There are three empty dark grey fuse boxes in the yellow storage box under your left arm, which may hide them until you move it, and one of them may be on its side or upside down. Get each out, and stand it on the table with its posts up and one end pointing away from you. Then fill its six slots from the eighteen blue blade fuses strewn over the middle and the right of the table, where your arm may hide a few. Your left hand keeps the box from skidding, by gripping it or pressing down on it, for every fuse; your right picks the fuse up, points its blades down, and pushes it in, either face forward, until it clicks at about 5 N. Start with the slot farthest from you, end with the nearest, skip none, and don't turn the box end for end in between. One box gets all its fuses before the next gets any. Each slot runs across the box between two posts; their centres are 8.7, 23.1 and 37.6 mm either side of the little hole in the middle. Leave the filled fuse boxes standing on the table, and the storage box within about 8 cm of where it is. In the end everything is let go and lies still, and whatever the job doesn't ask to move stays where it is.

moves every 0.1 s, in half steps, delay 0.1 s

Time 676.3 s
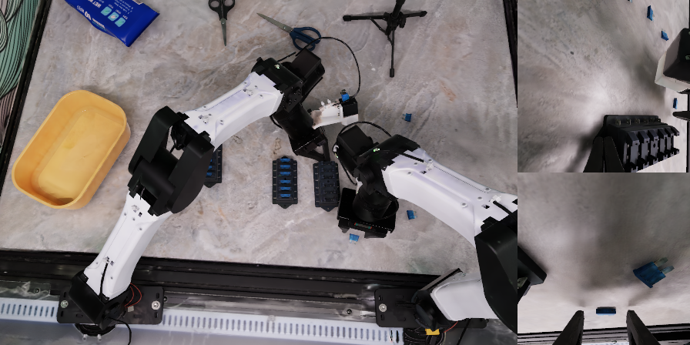C572 R545709288494596473597499474037 L532708328557571459511444418000

R502512496 L476548498500498516500
R502510496 L476550498500498516500
R502510496 L476550500500498516500
R502508496 L476550500500498516500
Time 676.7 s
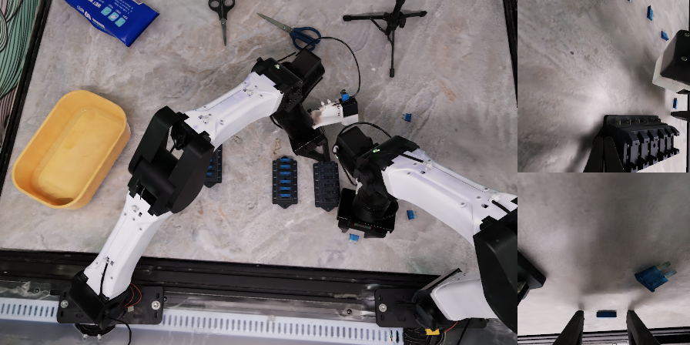C572 R545709288494596473597499474037 L532708328557571459511444418000

R500504498 L476550500500498516500
L476550500500498516500
L476550500500498516500
R502502500500500500471 L476550498500498516500
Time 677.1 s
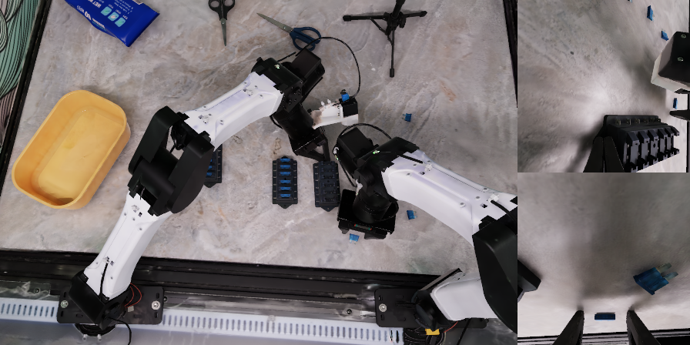C572 R546710288494596473597499474037 L532708328557571459511444418000

R502502500500500500471 L476550498500498516500
R502502500500500498486 L476550500500498516500
R500502500500500498491 L476550500500498516500
R500502500500500498491 L476550500500498516500
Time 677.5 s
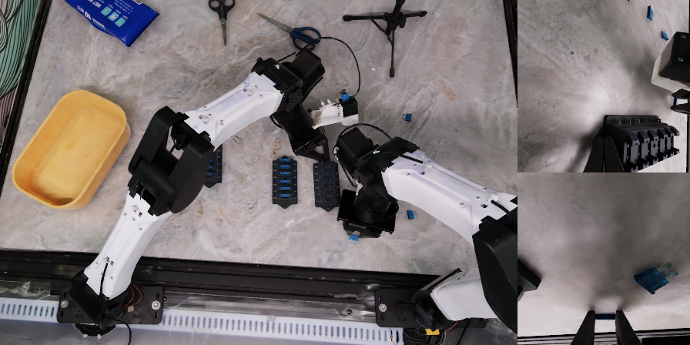C572 R545710288494596473597499474017 L532708328557571459511444418000

R502502500500500498491 L476550498500498516500
R502498500 L476548498500498516500
R500492500 L476550498500498516500
R500480500 L476550498500498516500
R500466500 L476548500500498516500
R500452500 L476550500500498516500
R498440502 L476550500500498516500
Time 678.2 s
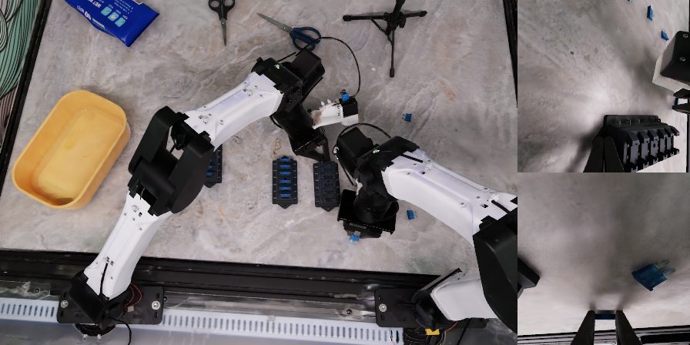C572 R546709288494596472597498474017 L532708328557571459511444418000

R500434500 L476550498500498516500
R502432498 L476548500500498516500
R504434498510498499490 L476550500500498516500
R504436498518498498490 L476550500500498516500
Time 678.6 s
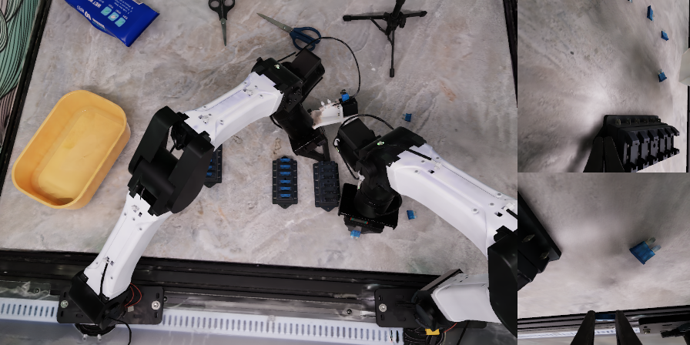C572 R545702289494596473597499474017 L532708328557571459511444418000

R502436504532496495490 L476550498500498516500
R499438512544494494490 L476550500500498516500
R496442524551494491490 L476550500500498516500
R497446534555496491490 L476548500500498516500
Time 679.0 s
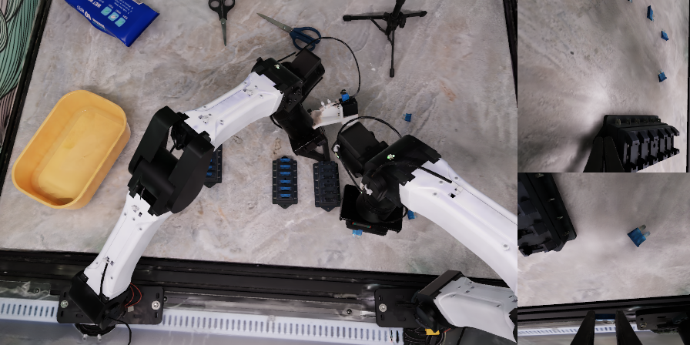C572 R544695289496599487598501478017 L532708328557571459511444418000

R494452545559498490490 L476550498500498516500
R491454555562498492490 L476550498500498516500
R488456563564498494490 L476550500500498516500
R487458568566498495490 L476550500500498516500
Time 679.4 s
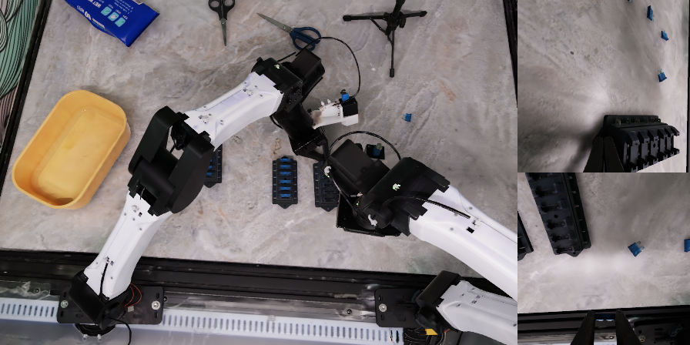C572 R543689292501599512599501484017 L532708328557571459511444418000

R487462570566498495490 L476550500500498516500
R483462572568498495490 L476548500500498516500
R481462576568498497490 L476548500500498516500
R478460579570498499490 L476550498500498516500
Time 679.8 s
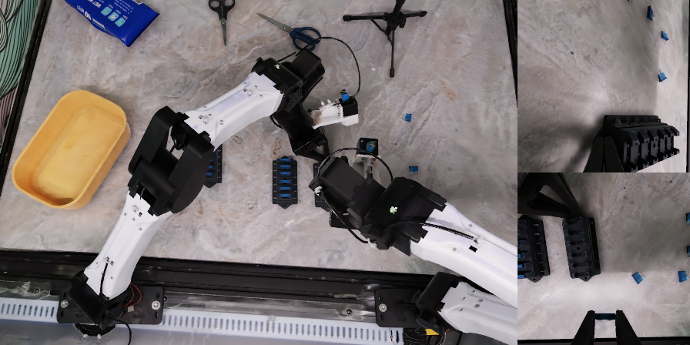C572 R541688299504593537599500490017 L532708328557571459511444418000

R476458579572498501490 L476550498500498516500
R474454579572496501490 L476550498500498516500
R471454577574494501490 L476550500500498516500
R469452577574494501490 L476550500500498516500
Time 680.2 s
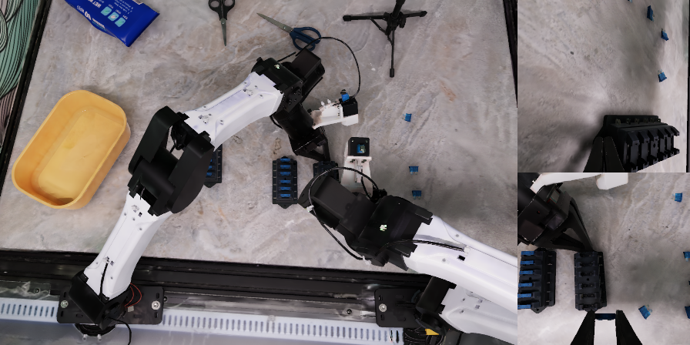C572 R538688307505579561600498493017 L532708328557571459511444418000

R469454571574492501490 L476548500500498516500
R466452568575492503490 L476548498500498516500
R468460561567494503490 L476550498500498516500
R469462557561496506490 L476550500500498516500
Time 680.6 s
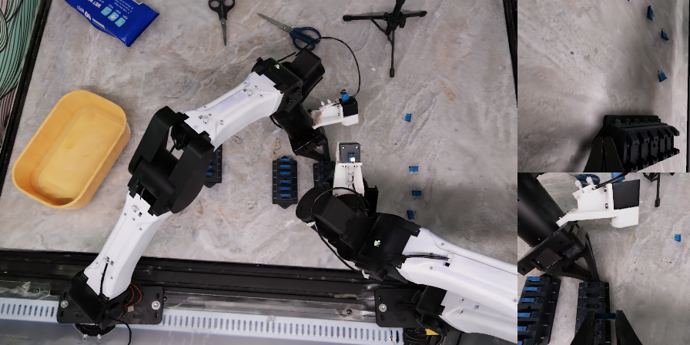C572 R536690314503559581600495499017 L532708328557571459511444418000

R473466551547498509490 L476550500500498516500
R476470545537500512490 L476550500500498516500
R479464536527502513490 L476550498500498516500
R485470530521504514490 L476550498500498516500
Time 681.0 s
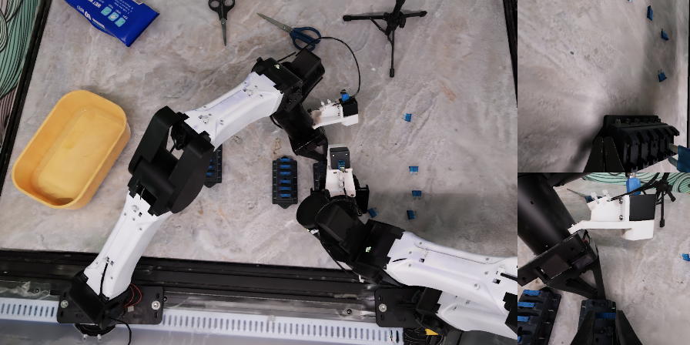C572 R534693319501546589600493503017 L532708328557571459511444418000

R491474527517504512490 L476548500500498516500
R496484522515506509490 L476550500500498516500
R498482518513504509490 L476550500500498516500
R498482516513504509490 L476550498500498516500
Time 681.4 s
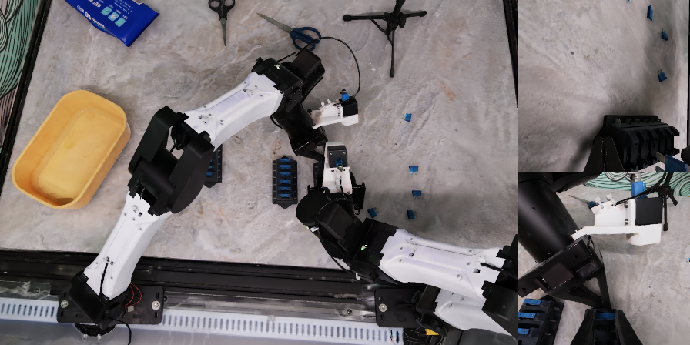C572 R532695321500543590600495503017 L532708328557571459511444418000

R498482516513504509490 L476548500500498516500
R498484516511504507490 L476550500500498516500
R497484514511504507490 L476550500500498516500
R497482514511504507490 L476550498500498516500
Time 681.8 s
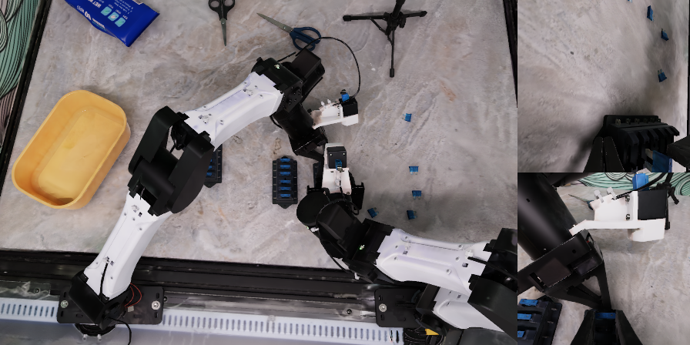C572 R533696322500542591600495503017 L532708328557571459511444418000

R497482512511504507490 L476548498500498516500
R497482512511504507490 L476550498500498516500
R497478512511504507490 L476550500500498516500
R499476512511504507490 L476550500500498516500
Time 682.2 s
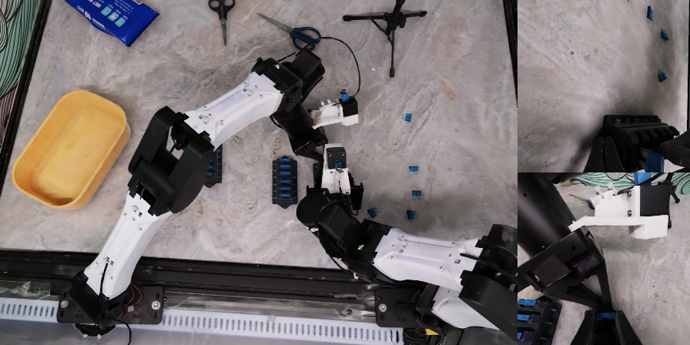C572 R532697322500542591600495503017 L532708328557571459511444418000

R499474512509504507490 L476548500500498516500
R499476512509504505490 L476548500500498516500
R499476510509504505490 L476548500500498516500
R499476510509502505490 L476548498500498516500
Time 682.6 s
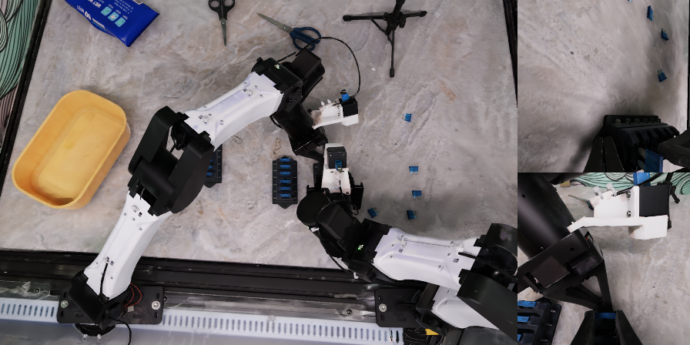C572 R532697322500542591600496502017 L532708328557571459511444418000

R497476510509504505490 L476550498500498516500
R499478508509504505490 L476550500500498516500
R499482506507502505490 L476550500500498516500
R496490502 L476550498500498516500
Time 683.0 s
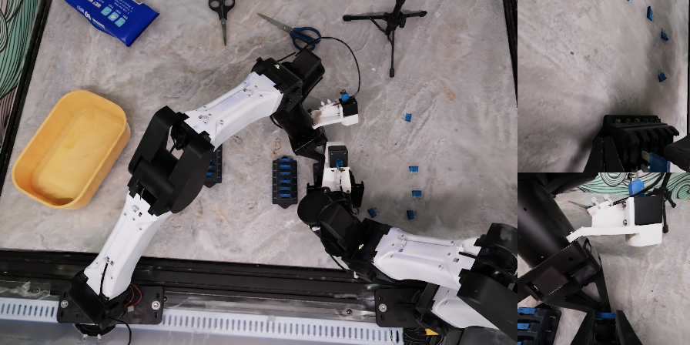C572 R533695323501539592600497501017 L532708328557571459511444418000

R496496500 L476550498500498518500
L476550500500498516500
R498504498 L474548501500498516500
R498504498 L474548501500498516500
R498504498 L476550498500498516500
R498504498 L476550498500498516500
L476550498500498516500
L476550500500498516500
L476550500500498518500
L476550500500498516500
L476550500500498516500
R500504498 L474550501500498516500
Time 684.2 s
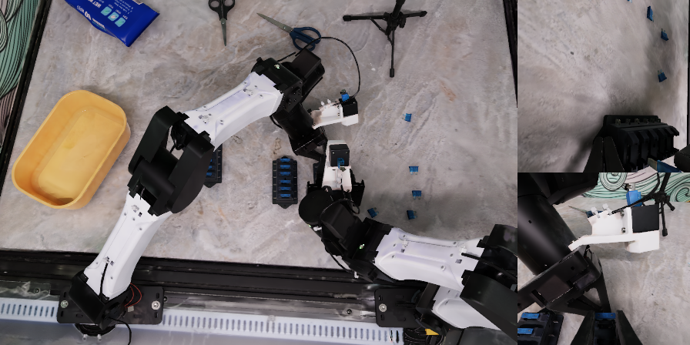C572 R532694324500537593600498500017 L532708328557571459511444418000

R500506498 L476550498500498516500
R500508498 L476550498500498516500
R502512496 L476550498500498516500
R502514496 L476550500500498516500
R504514496 L476550500500498516500
R504514496 L476550500500498516500
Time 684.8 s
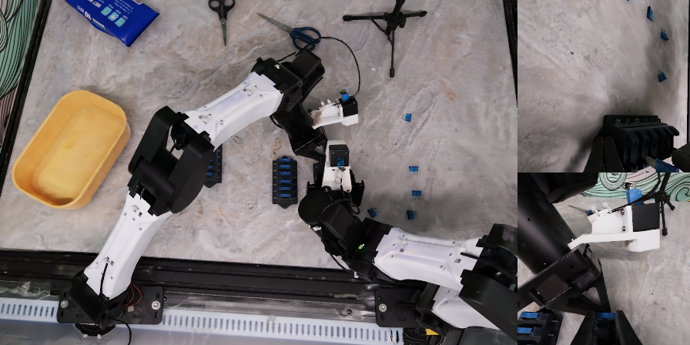C572 R532694324500538593600498500017 L532708328557571459511444418000

R504512496 L476550500500498516500
R504512496 L476550500500498516500
R506512495 L476550500500498516500
R506512495 L476550498500498516500
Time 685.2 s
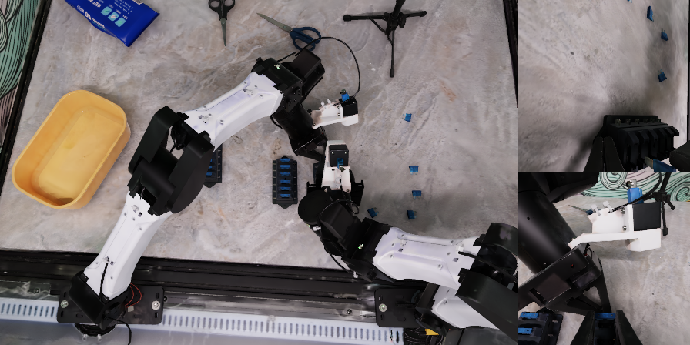C572 R532695324500537593600498500017 L532708328557571459511444418000

R504510496 L476550498500498516500
R502504498 L476550500500498516500
L476550500500498516500
L476550500500498516500
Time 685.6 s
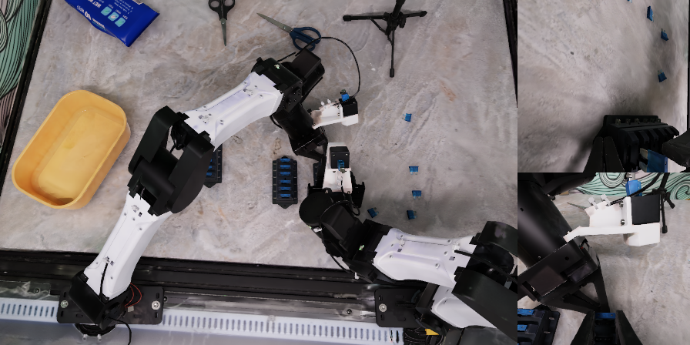C572 R533696323501538593600498500017 L532708328557571459511444418000

R498502498 L476550498500498516500
R496504498498498500490 L476550500500498516500
R496508498 L476550498500498516500
R498512500496500498490 L476550500500498518500
R500514500 L476550498500498516500
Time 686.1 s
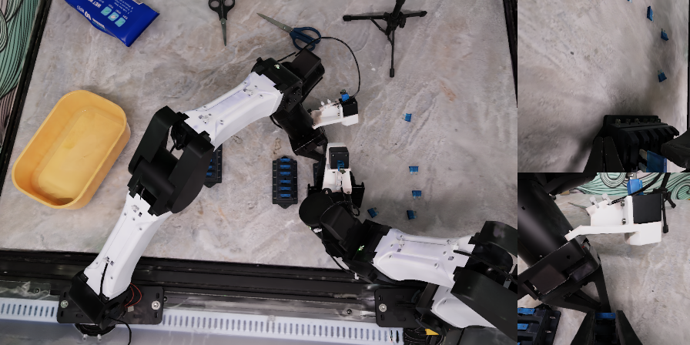C572 R533696323500538593600497501017 L532708328557571459511444418000

R498512500496500498490 L476550500500498516500
R498512500496498498490 L474550501500498516500
R498512500 L476550500500498516500
R498512500496498498490 L476550500500498516500
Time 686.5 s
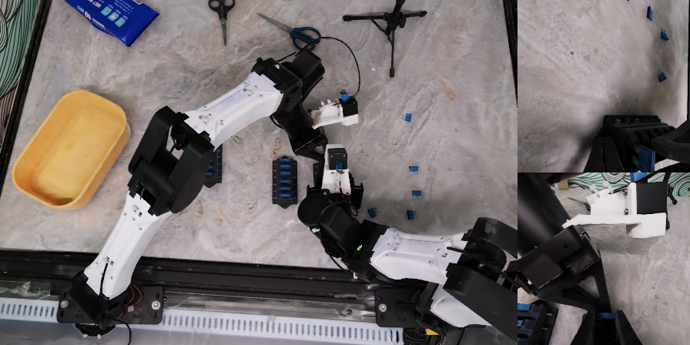C572 R533698323500540592600496501017 L532708328557571459511444418000

R498510500 L476550498500498516500
R500508500 L476550500500498516500
R500508500 L476550500500498516500
R500508500 L476550498500498518500
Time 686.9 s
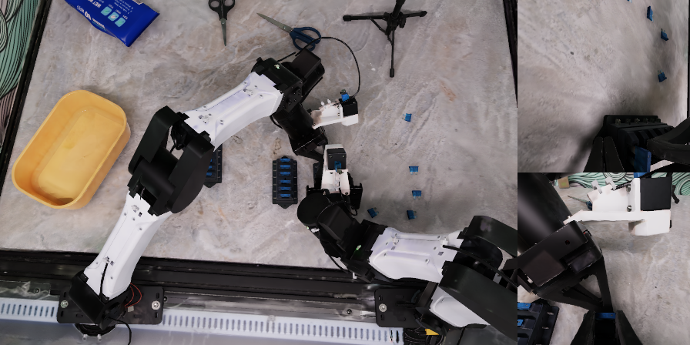C572 R532699323500540592600496502017 L532708328557571459511444418000

R500508500 L476550498500498516500
R502506500 L476548500500498516500
R502506500 L474550501500498516500
R502506498 L476550500500498518500
R500506498 L476550498500498516500
R500506498 L476550500500498516500
R500506498 L474548501500498516500
R500506498 L476550500500498516500
R500506498 L476550500500498518500
R500504498 L476550498500498516500
R502504498 L476550500500498516500
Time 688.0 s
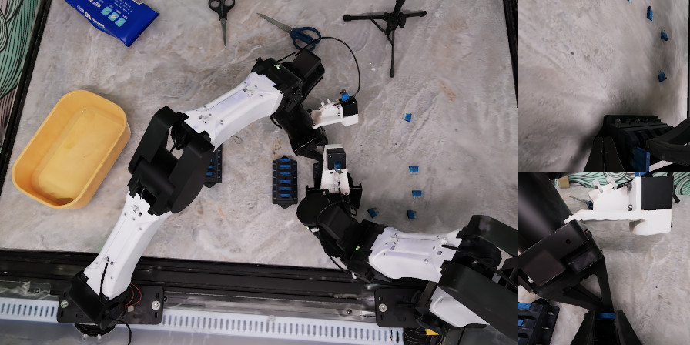C572 R532699323500540592600496502017 L532708328557571459511444418000

R502504498 L476550500500498516500
R502504500 L476550500500498516500
R502504498 L476550500500498518500
R502504498 L476550500500498518500
L476550500500498516500
L474550501500498516500
R502504500 L476550500500498518500
L476550500500498518500
L476550500500498516500
L474548501500498516500
L476550500500498516500
R500502500500500500504 L476550498500498516500
R500498504502502504500 L476550498500498518500
